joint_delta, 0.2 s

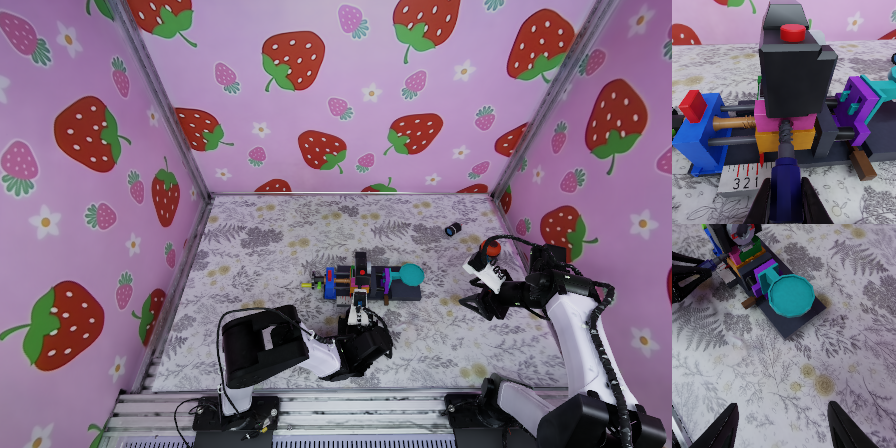R joints -18 61 52 -63 -39 -63, 231 -272 182, 42 52 -74, 77 -63 -1, 63. L joints -72 108 39 31 -59 -34, 253 -1 70, 94 -11 -32, -12 -99 1, 20. Camera -123 66 883, 64 0 -77, -1 -100 0

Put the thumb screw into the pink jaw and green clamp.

R500500500500500500501 L493472573285503379480
